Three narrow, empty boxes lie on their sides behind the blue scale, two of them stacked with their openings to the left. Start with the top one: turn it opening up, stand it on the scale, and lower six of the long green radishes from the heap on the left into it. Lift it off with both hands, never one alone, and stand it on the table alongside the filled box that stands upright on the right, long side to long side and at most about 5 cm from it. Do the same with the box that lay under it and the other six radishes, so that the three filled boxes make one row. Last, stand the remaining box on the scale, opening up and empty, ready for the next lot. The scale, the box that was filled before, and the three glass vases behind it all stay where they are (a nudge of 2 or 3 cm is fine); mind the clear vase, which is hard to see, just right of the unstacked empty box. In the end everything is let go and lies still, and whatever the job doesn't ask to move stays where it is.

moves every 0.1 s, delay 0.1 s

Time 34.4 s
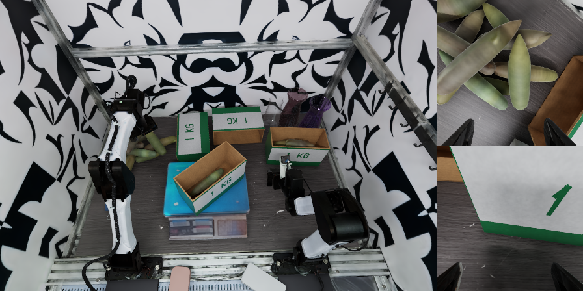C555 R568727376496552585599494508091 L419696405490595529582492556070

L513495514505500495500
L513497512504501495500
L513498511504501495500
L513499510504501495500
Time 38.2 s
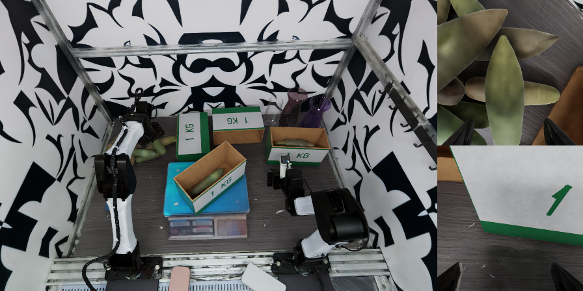C555 R568727376496552585599494508091 L423717414495593536581483556070

L497526505497499500500
L498520504
L499517504
L499518504
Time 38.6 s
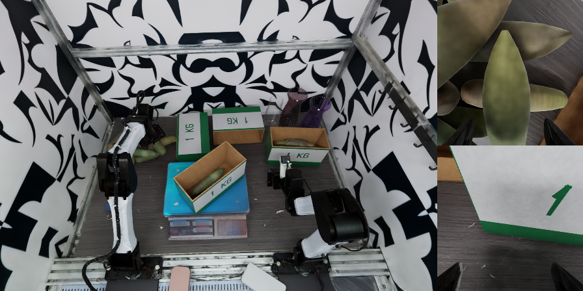C555 R568727376496552585599494508091 L423721414495594535581483557070

L498518503
L498516503
L499509502
L500501502
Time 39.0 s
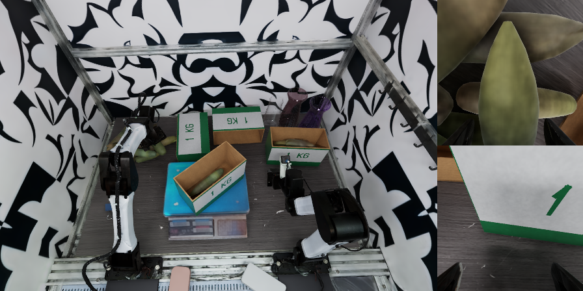C555 R568727376496552585599494508091 L423725414495594533581485557070

L500498502
L500498501
hold
hold
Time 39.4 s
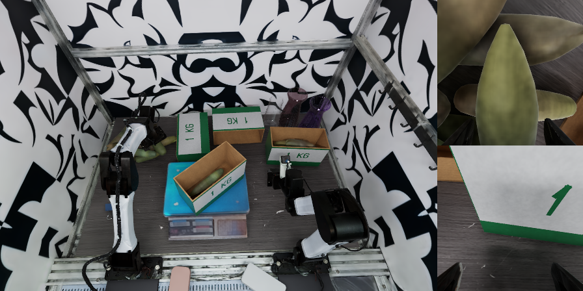C555 R568727376496552585599494508091 L423725415495594533580484557070

hold
hold
L500499500500500500460
L500499500500500500460
L500499500500500500460
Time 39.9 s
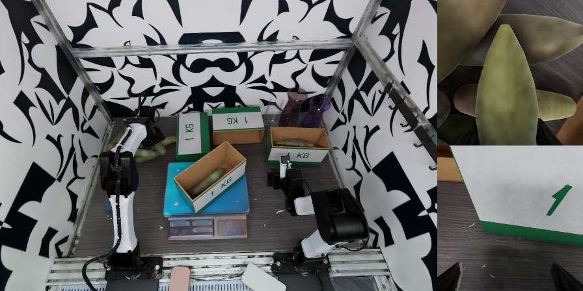C555 R568727376496552585599494508091 L423725415495594533580484557048

L500499500500500500460
L500499500500500500460
L500499500500500500460
hold
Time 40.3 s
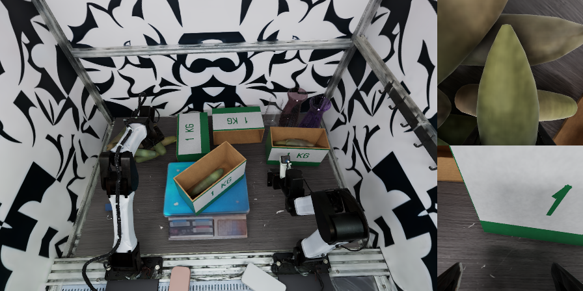C555 R568727376496552585599494508091 L423725415495594533580485557044

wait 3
L501489493499501500490
L501479487497502500490
L508451489502509500490
L514422494508516500490
L529407482513528499490
L541400467514537498490
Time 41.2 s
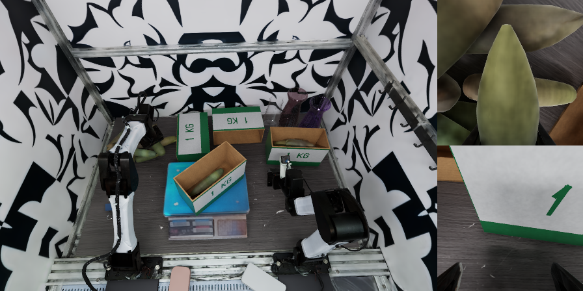C555 R568727376496552585599494508091 L424719412496595530584486553044

L553407449513545498490
L560423440510549499490
L560439438509551499490
L557446438509551500490
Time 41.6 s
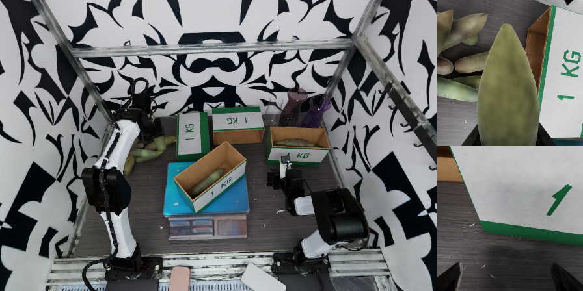C555 R568727376496552585599494508091 L438691400512590542597481515044

L555446439511551499490
L554443439513551499490
L553442439514550498490
L551441440515549497490
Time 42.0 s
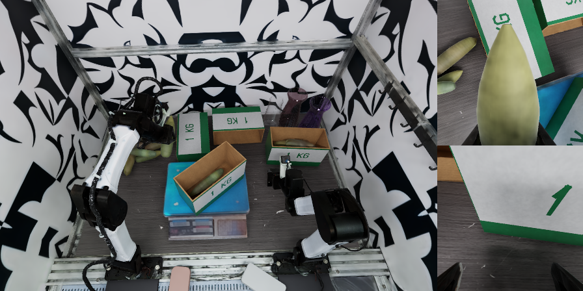C555 R568727376496552585599494508091 L452678386528588539595482474044

L549439446515542497490
L547438451515534497490
L553456444508526499490
L559475436502519501490
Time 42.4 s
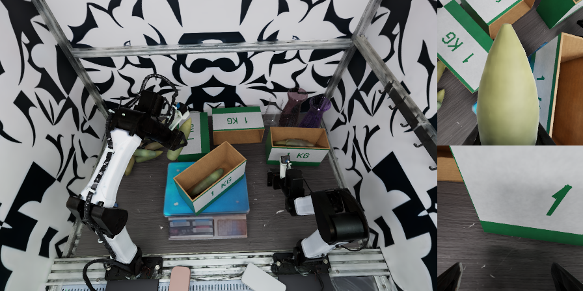C555 R568727376496552585599494508091 L470661371543584533574488434044

L558495435496514503490
L551504441494509504490
L532502460496504503490
L521501475498501502490
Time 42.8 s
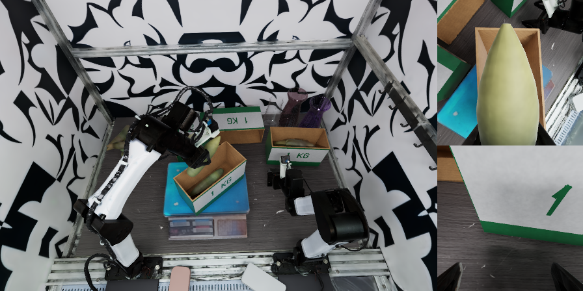C555 R568727376496552585599494508091 L489659352546586521560488421044

L508499491
L504497498
L503497501
L504496501
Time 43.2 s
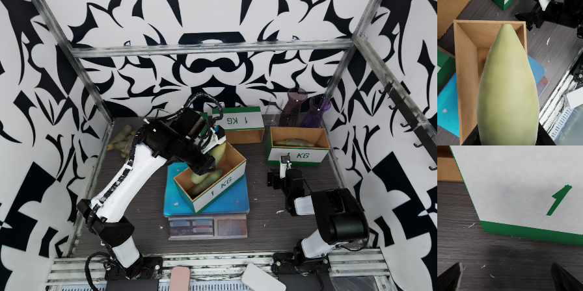C555 R568727376496552585599494508091 L493661346543588519560488421044

L504496500
L504496500501501497490
L504496500501501497490
L504496500501501497490
L504496501
L503496500
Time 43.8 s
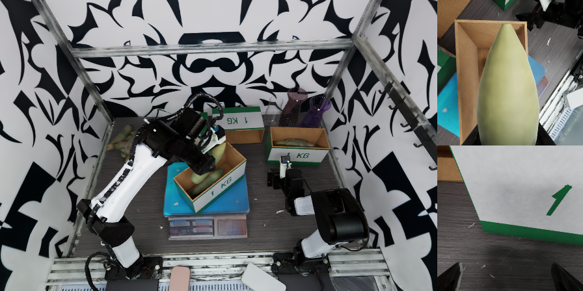C555 R568727376496552585599494508091 L493661346543589519560488421044

L503497500
L502497499
L501498499
hold
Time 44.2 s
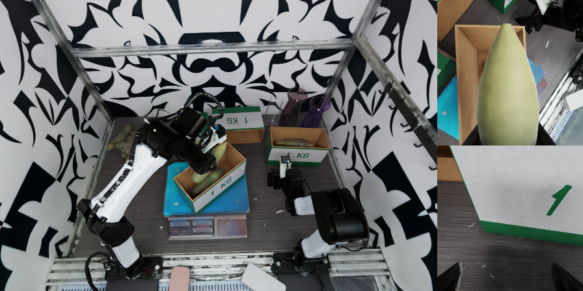C555 R568727376496552585599494508091 L494660347544588519560487421044

hold
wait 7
L498511500498500504490
L497522501496500507490
L496542501492500512490
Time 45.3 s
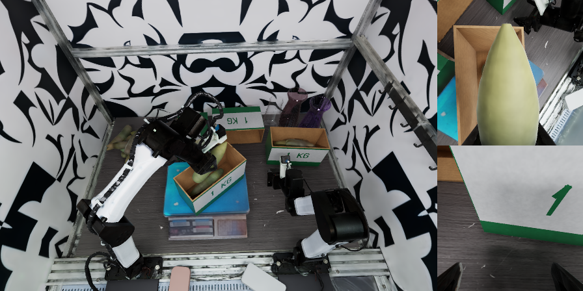C555 R568727376496552585599494508091 L494660347545588519559487421044

L496559501488500516490
L497569504487500519490
L499573506487500520490
L500567506489500518490
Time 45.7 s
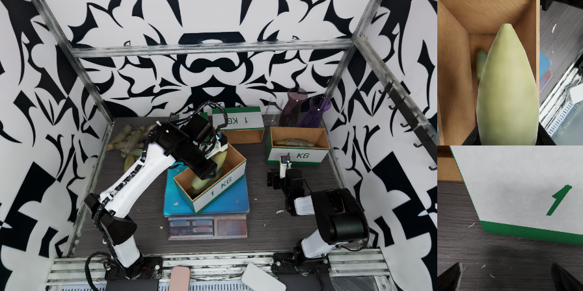C555 R568727376496552585599494508091 L493671346536593510561485422044

L498559503490501515490
L497550501492501513490
L496547500493501513490
L494548498492501513490
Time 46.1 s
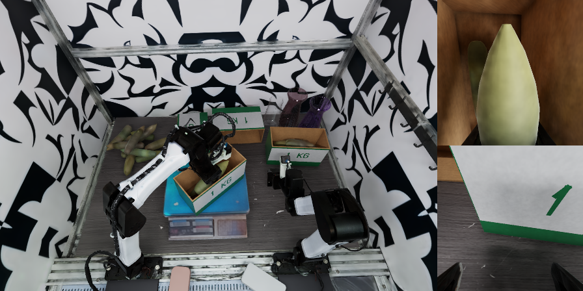C555 R568727376496552585599494508091 L494689347525597500563484424044

L493549496491501514490
L492545495491501513490
L492539494492501513490
L491529494494501511490
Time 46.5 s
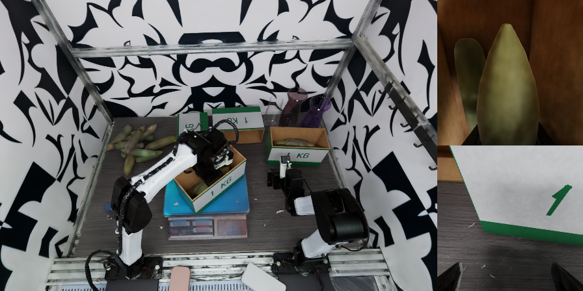C555 R568727376496552585599494508091 L495699348519598494563483424044

L490522494495500510490
L489517494495500509490
L489516494495500509490
L488516493495500509490
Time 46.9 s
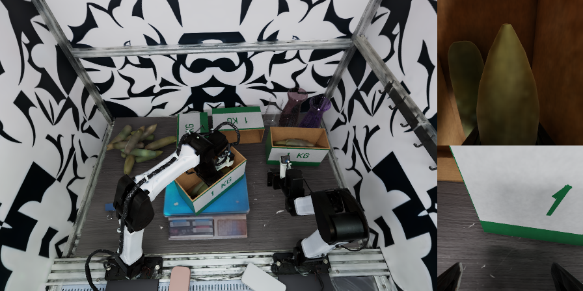C555 R568727376496552585599494508091 L496701348518598493563484424044

L488516493495500509490
L489515493495500508490
L490511494496500507490
L492510495497500506490
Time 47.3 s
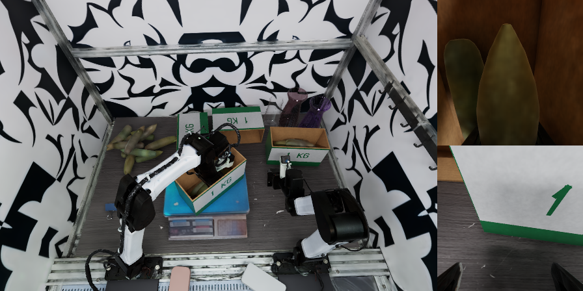C555 R568727376496552585599494508091 L495703348516598493563484424044

L492509495496500505490
L492509495496500505514
L492509495496500505508
L492509495496500505507
L492511496497500506500
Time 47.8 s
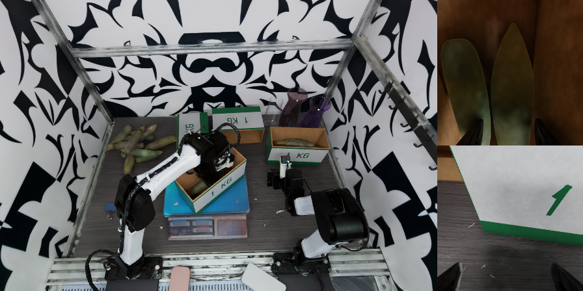C555 R568727376496552585599494508091 L495702347516598492563484424051

L492511495497500506500
L492511495497500506500
L492511495497500506500
L492511495497500506500
